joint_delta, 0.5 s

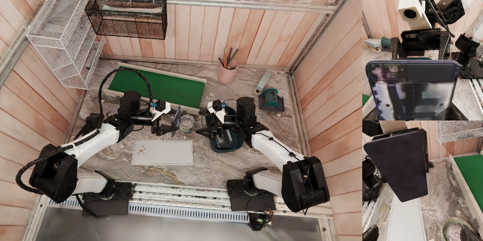R joints 14 67 29 8 -63 -17, 232 -90 193, 16 96 -22, 96 -20 -17, 92. L joints -30 76 41 10 56 22, 229 12 219, 2 -97 -25, -100 -2 0, 70. Camera -151 0 942, 46 -2 -89, -3 -100 0

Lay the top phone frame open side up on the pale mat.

R492452590155686491501 L438522628079304703487
